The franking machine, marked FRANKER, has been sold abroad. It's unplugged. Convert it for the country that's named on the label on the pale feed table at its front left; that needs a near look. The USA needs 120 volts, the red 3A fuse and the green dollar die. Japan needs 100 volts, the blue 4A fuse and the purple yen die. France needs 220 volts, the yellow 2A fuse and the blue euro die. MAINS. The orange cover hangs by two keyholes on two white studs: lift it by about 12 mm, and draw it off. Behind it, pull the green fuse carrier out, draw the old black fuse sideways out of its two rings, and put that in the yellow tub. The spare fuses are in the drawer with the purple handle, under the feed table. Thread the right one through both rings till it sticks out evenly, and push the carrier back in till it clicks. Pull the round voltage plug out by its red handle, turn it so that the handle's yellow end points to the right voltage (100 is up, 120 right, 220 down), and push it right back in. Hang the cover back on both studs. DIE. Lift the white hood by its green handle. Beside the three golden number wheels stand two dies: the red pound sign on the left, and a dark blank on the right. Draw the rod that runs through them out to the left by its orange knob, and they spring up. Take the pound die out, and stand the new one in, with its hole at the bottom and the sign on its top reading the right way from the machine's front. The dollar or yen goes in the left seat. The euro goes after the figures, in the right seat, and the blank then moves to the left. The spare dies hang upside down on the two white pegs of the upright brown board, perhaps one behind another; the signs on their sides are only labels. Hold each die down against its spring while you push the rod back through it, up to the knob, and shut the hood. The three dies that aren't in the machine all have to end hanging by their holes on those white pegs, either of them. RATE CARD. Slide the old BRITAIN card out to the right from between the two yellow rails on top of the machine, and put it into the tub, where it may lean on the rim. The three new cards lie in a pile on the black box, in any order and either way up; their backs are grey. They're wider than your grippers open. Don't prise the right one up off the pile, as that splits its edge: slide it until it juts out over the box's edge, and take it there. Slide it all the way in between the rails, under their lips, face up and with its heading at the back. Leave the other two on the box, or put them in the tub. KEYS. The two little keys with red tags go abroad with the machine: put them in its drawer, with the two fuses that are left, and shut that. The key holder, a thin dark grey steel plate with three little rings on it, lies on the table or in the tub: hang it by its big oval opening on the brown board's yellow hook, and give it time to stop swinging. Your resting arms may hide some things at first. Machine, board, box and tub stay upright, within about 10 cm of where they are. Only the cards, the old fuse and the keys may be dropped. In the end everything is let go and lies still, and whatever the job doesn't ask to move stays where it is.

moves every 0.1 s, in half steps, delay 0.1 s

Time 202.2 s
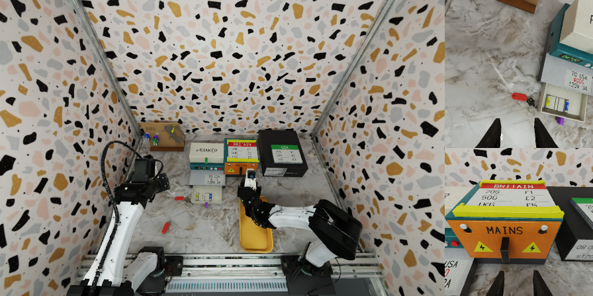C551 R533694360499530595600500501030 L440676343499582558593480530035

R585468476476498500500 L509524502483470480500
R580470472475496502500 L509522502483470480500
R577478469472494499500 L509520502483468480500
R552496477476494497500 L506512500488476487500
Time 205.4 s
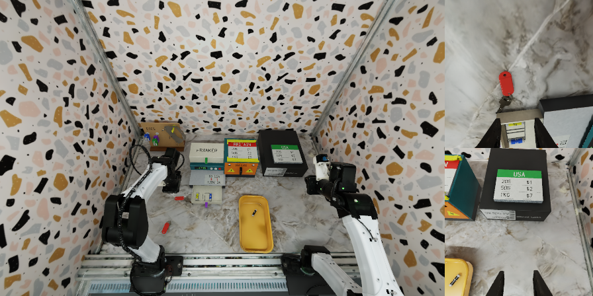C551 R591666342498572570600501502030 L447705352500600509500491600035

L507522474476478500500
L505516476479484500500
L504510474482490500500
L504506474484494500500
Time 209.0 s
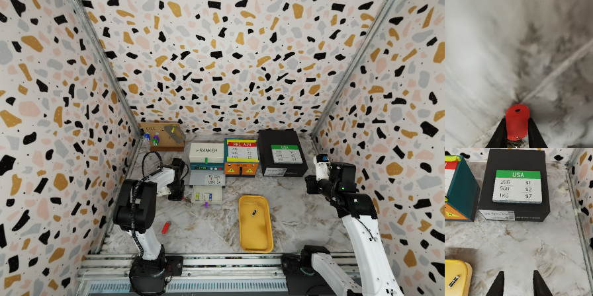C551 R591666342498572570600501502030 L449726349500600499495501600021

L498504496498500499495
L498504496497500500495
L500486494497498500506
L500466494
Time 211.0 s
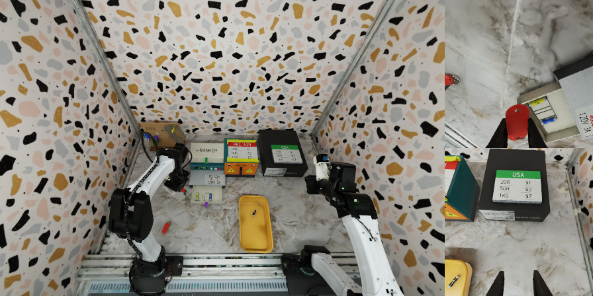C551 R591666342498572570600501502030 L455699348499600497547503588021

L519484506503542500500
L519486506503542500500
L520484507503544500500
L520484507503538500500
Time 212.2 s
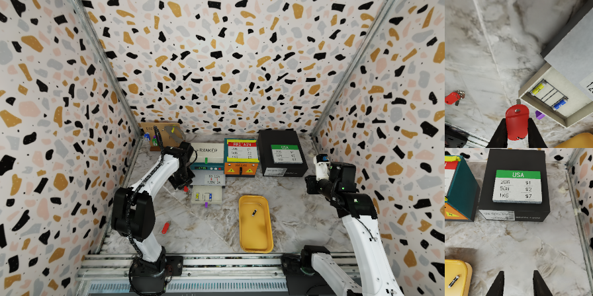C551 R591666342498572570600501502030 L459698349499600499576502565021

hold
hold
L507500501500514500500
L514500502500530500500
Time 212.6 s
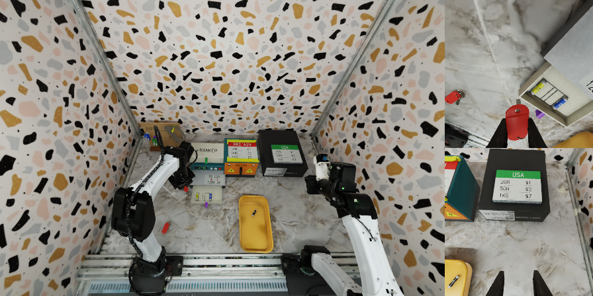C551 R591666342498572570600501502030 L460697349498600498576502565021

L519500503500544500500
L520500504500552500500
L519500503500556500500
L520500501500556500500
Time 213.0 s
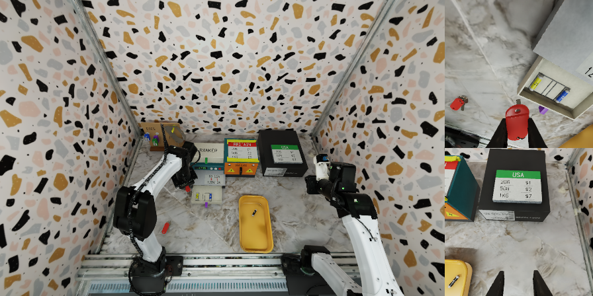C551 R591666342498572570600501502030 L462697349498600499587502549021

L520500501500558500500
L521500503500558500500
L520500504500558500500
L520500504501558498500
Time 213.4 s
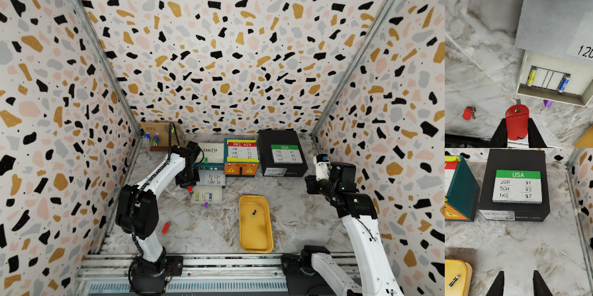C551 R591666342498572570600501502030 L466697349498600499597502522021

L521500503501558498500
L521500503501558498500
L523500504501558498500
L523500504501558498500
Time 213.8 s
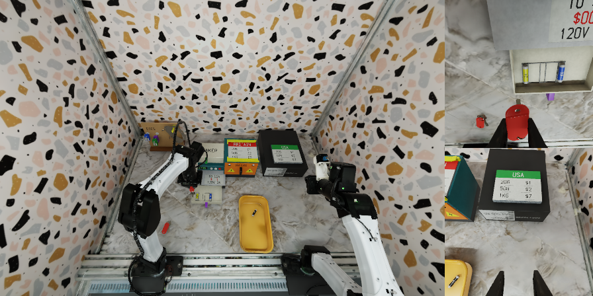C551 R591666342498572570600501502030 L469697348498600499600502494021

L523500504501558498500
L523500504501558498500
L523500504500558500500
L523500504500558500500
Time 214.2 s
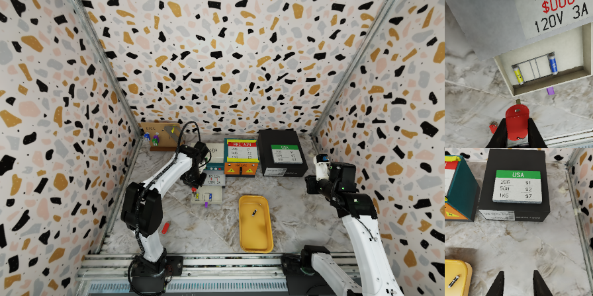C551 R591666342498572570600501502030 L472697349498600500594502467021

L522500506501558498500
L520500504501558498500
L520500504503558500500
L524500505503558500500
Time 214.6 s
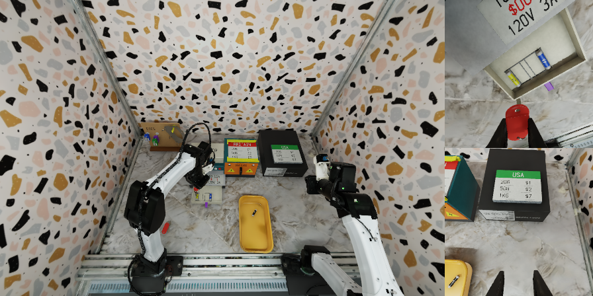C551 R591666342498572570600501502030 L475697349498600500581501442021

L524500505501558498500
L523500507501558498500
L520500507501558498500
L522500506501558498500
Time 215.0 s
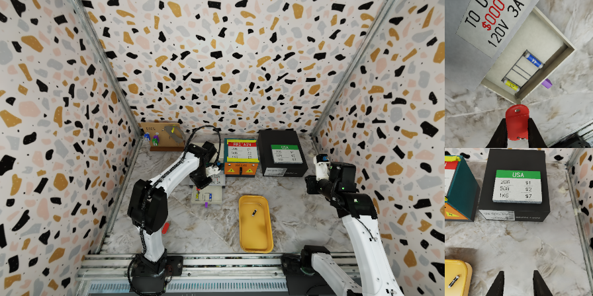C551 R591666342498572570600501502030 L478697349498600500562501422021

L523500504501558498500
L524500505501558498500
L517500504501542498500
L516500503501540498500
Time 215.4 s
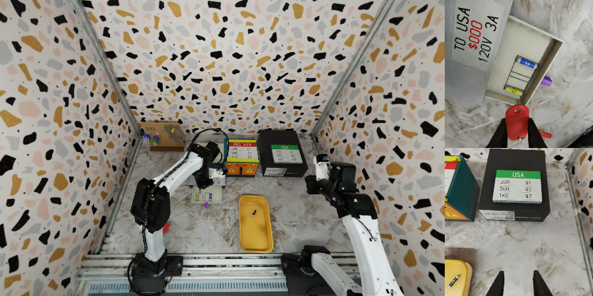C551 R591666342498572570600501502030 L481697350498600501538501408021

L516500503501542498500
L514500505501536498500
L519502506501538498500
L517502504501542498500
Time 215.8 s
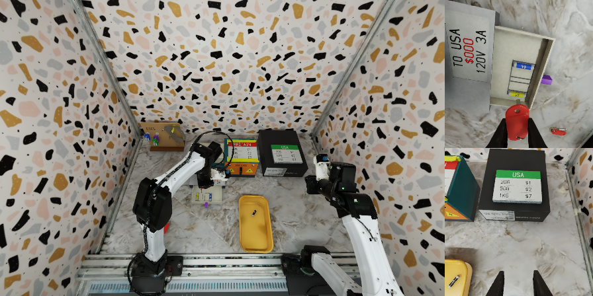C551 R591666342498572570600501502030 L482697350498600501520501402021

L516502503501536498500
L511500502501524498500
L507500504500514497500
L505500504500506497500
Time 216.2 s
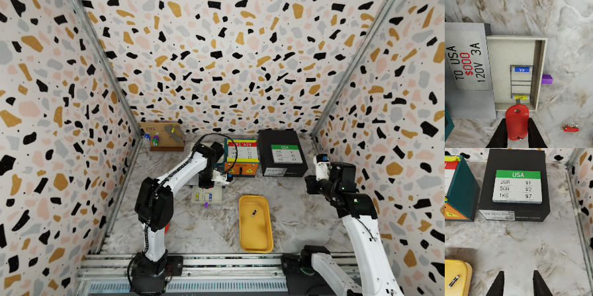C551 R591666342498572570600501502030 L484697350498600501505501400021

L505500504
L503502503
L503500503
hold
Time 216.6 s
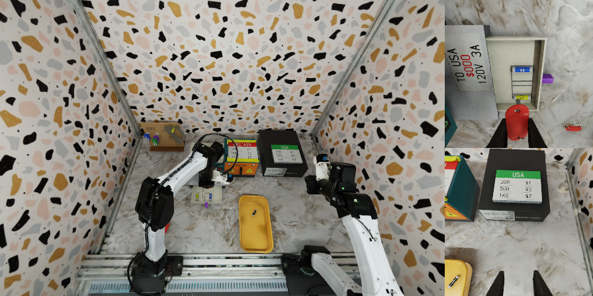C551 R591666342498572570600501502030 L484697350499600501503501400021

hold
hold
hold
L502510501
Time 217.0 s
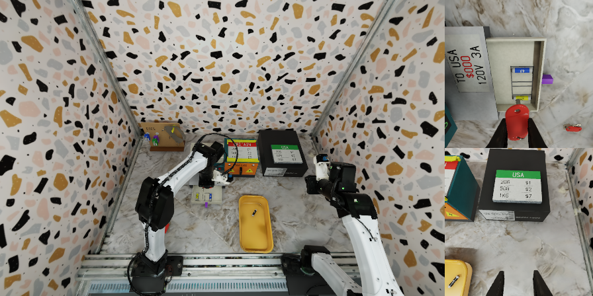C551 R591666342498572570600501502030 L484697350499600501502501400021

L502520501
L503540503
L501560498
L508568497
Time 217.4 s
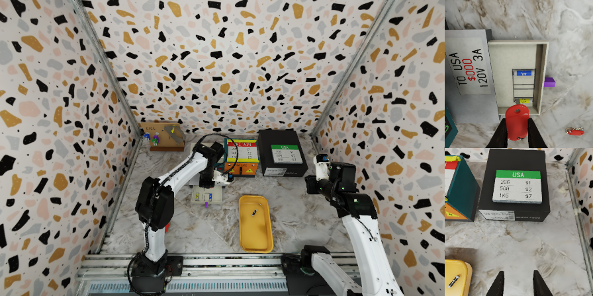C551 R591666342498572570600501502030 L485700351500600502502502400021

L516566500
L527558502
L534554501
L527540497
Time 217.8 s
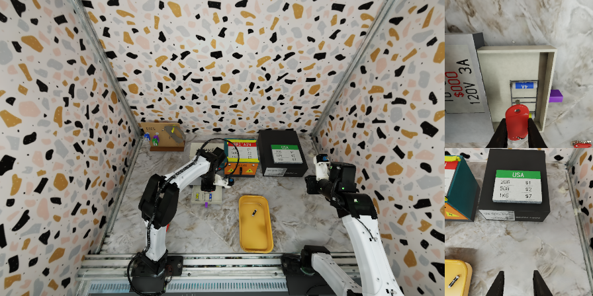C551 R591666342498572570600501502030 L487708351499600501502501400021

L520538496
L515534495
L515536495
L512532492
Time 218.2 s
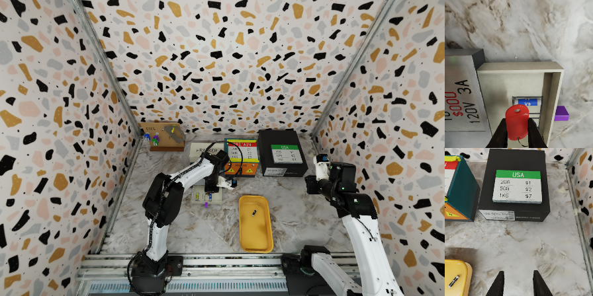C551 R591666342498572570600501502030 L490713351501600502501502400021

L506532490
L501530490498498506500
L499532489498498506500
L499532489498498506500
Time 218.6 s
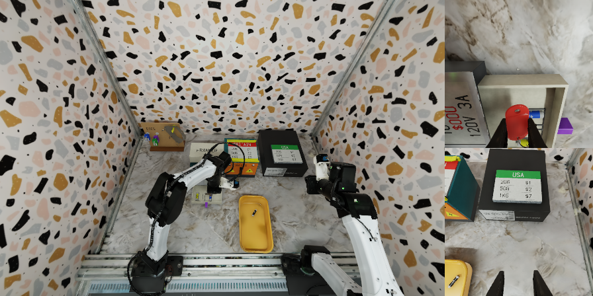C551 R591666342498572570600501502030 L493715352502600503501503400021

L498532487498496506500
L493526486498496506500
L494520489498496506500
L494516489
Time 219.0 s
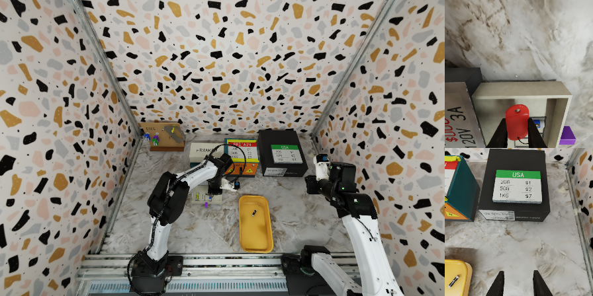C551 R591666342498572570600501502030 L494718351501600502501502400021

L492514491
L492514491
L494514489
L492512491
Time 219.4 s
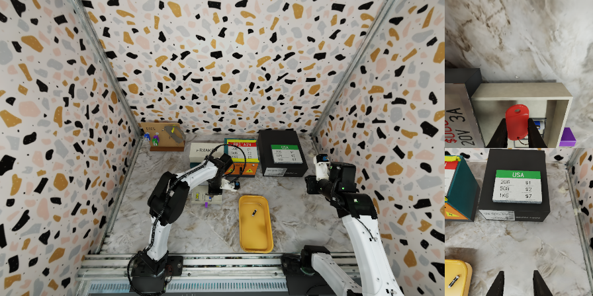C551 R591666342498572570600501502030 L494718351502600502502502400021

L491510492
L490506496
L494502498
L496498499
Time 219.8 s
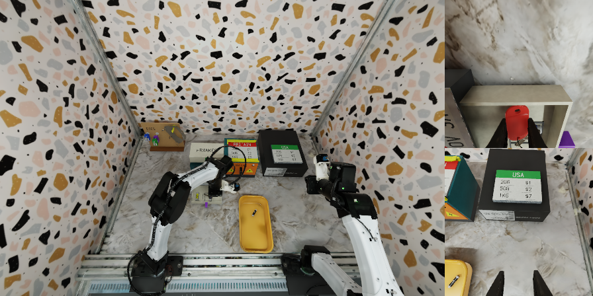C551 R591666342498572570600501502030 L493720350499600501502501400021

L498496499
L500496500
L500494500
L502494501
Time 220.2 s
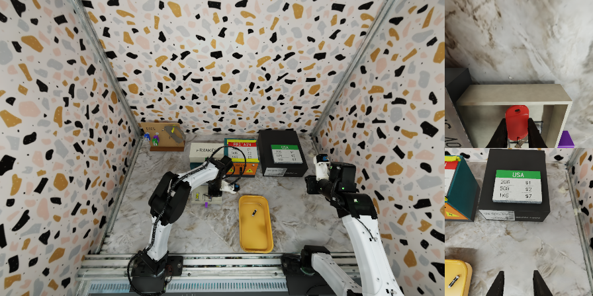C551 R591666342498572570600501502030 L493720350498600501502501400021

L502496501
L502496501
L502496501
L502496501
L502496501501500498514
L502496501501500498511
L502496501501500498506
L502496501
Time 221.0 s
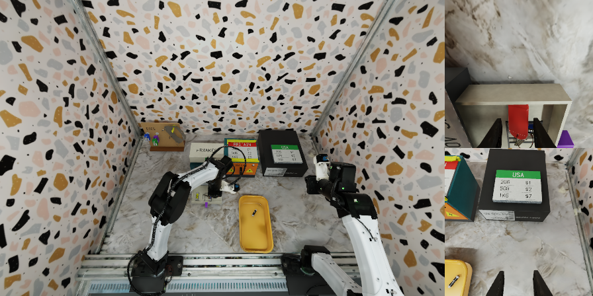C551 R591666342498572570600501502030 L493720350498600501502501400032

L502496501
L502496501
L502474501
L502452501
L498414499
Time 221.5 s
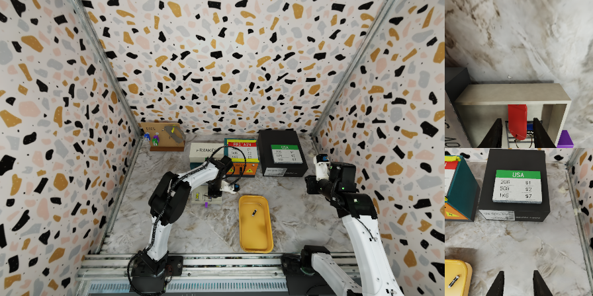C551 R591666342498572570600501502030 L493720349498600500502500400032

L499378502503496497500
L484388488503486497500
L464414471501476498500
L440460450496464502500
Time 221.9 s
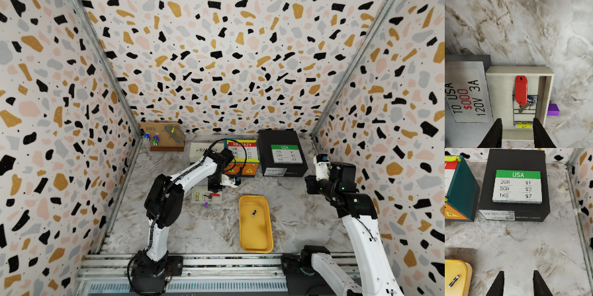C551 R591666342498572570600501502030 L493705350500600504505504400032

L425492446493454502500
L423510446493448502500
L429510451497446500500
L438506459503444497500
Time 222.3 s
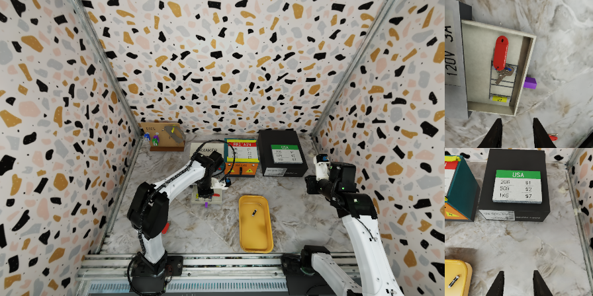C551 R591666342498572570600501502030 L481703340497600500526500403032

L439504463505444497500
L440506466505444497500
L440510466505444497500
L438512465505444497500
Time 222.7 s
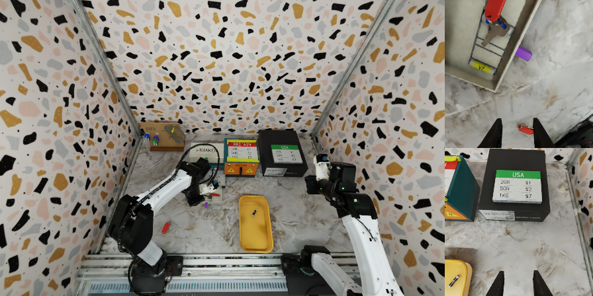C551 R591666342498572570600501502030 L469704332497600499551501414032

L437510463503444497500
L437510463503446497500
L437510463503446497500
L436512460501446498500
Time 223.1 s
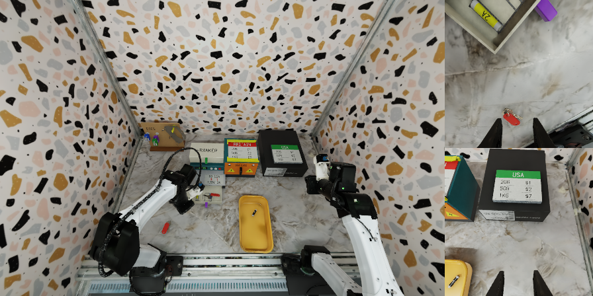C551 R591666342498572570600501502030 L458705324498600500573502432032

L436512460501448498500
L439512463501452498500
L447512464500458500500
L457510470497464500500
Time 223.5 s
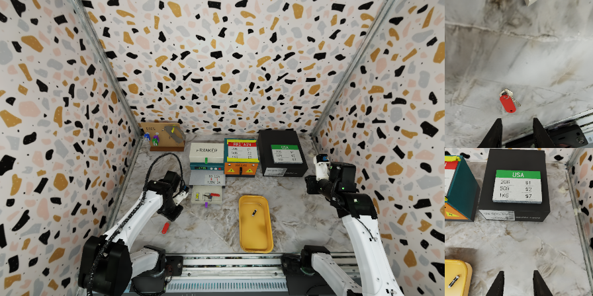C551 R591666342498572570600501502030 L447706317498600502589502455032

L475506480497478500500
L478506483496482502500
L480506483497484500500
L477508480496484502500
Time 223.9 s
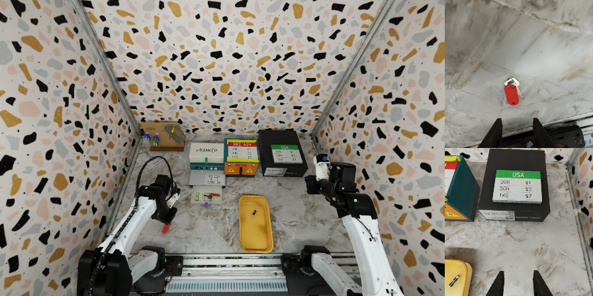C551 R591666342498572570600501502030 L443707314498600502594502467032

L479506482496486502500
L483506486494488500500
L483506486496488502500
L483506486497488500500
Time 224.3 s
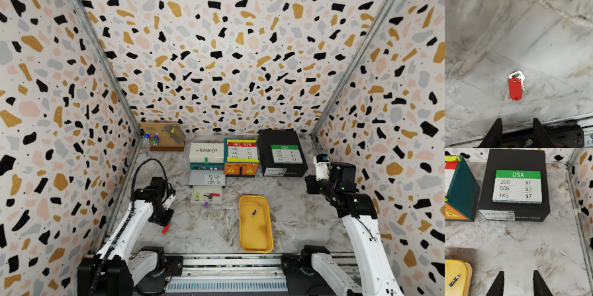C551 R591666342498572570600501502030 L440707312498600502597502474032

L485506484497490500500
L488504489497494500500
L495504493
L498504496
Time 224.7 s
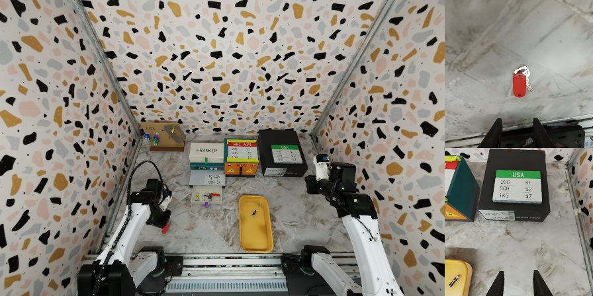C551 R591666342498572570600501502030 L438708311498600503598502480032

L498504496
L498504496
L500504497
L500504497
L500504497
L500504497
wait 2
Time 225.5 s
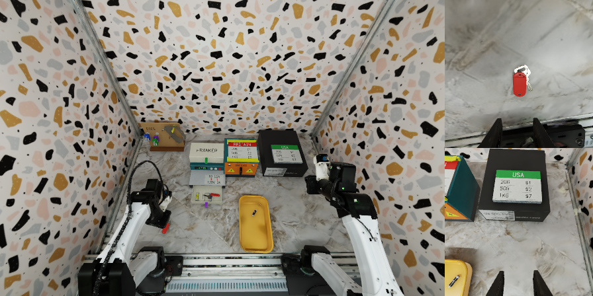C551 R591666342498572570600501502030 L438708310498600501598502480032

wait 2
L500514500499498502500
L502526501
L502552504500494500500
L502568513504490501500
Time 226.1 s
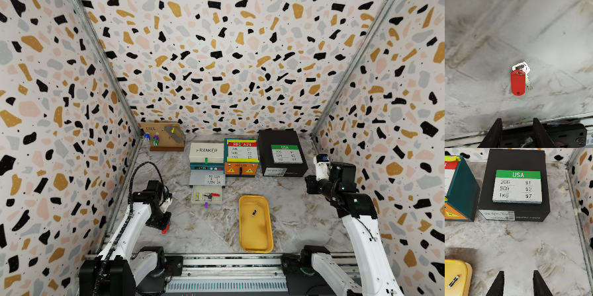C551 R591666342498572570600501502030 L438711309498600497598501480032

L501570520507490501500
L502562528510490501500
L502544534516492500500
L502534534516494500500
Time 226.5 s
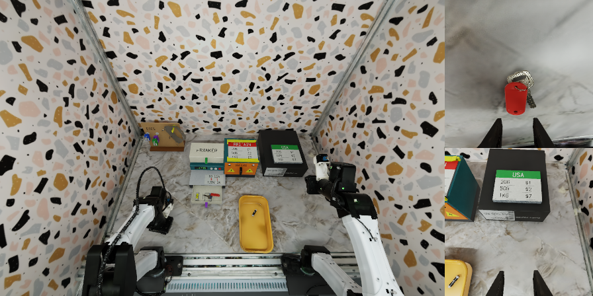C551 R591666342498572570600501502030 L438722307498600494599501483032

L501518530513496501500
L502508525510498501500
L501504520508498499500
L501504520508498499500
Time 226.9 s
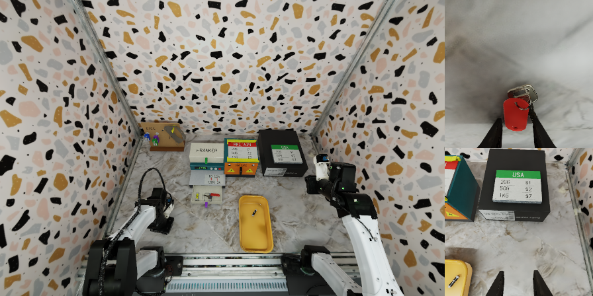C551 R591666342498572570600501502030 L438725308498600496599501484032

L501504520508498499495
L501504520508498499495
L500504521509498502492
L499502520509498502492
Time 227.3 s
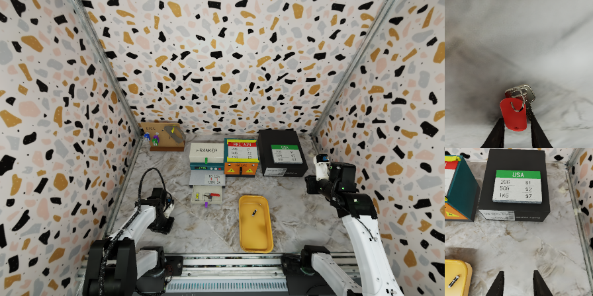C551 R591666342498572570600501502030 L438725308500600496599500484027

L499502520509498502492
L497502519509498502492
L497502519507498504495
L497502519507498504495
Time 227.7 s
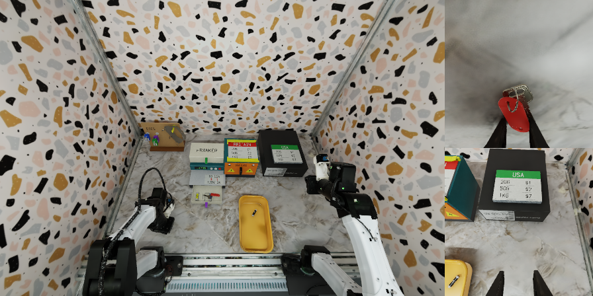C551 R591666342498572570600501502030 L439725308500600496599499484024

L497484519507498504506
L497464519509498502500
L496424517509498502500
L497388516509498502500
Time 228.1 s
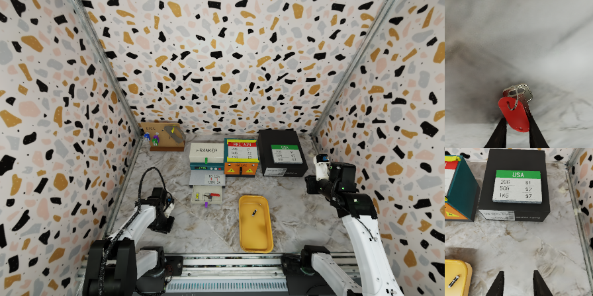C551 R591666342498572570600501502030 L438724309500600498599500484024

L499368504
L499370486
L509396481487508502500
L520418486486518504500
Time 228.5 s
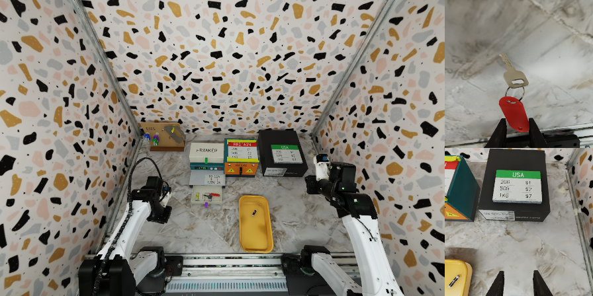C551 R591666342498572570600501502030 L438705315499600506599502485023

L536450505487534502500
L545472521489544504500
L549484538493550502500
L553484549499554502500
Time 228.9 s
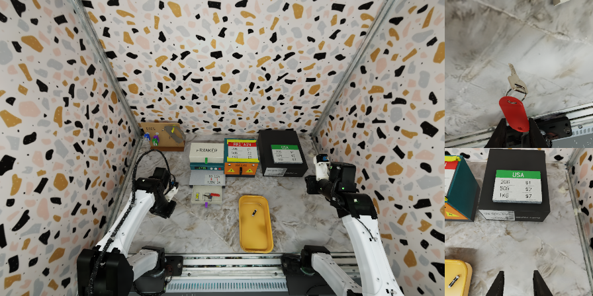C551 R591666342498572570600501502030 L444699318499600500595501468023

L552482556502554501500
L555482561506556500500
L557484563506556500500
L557484563506558500500
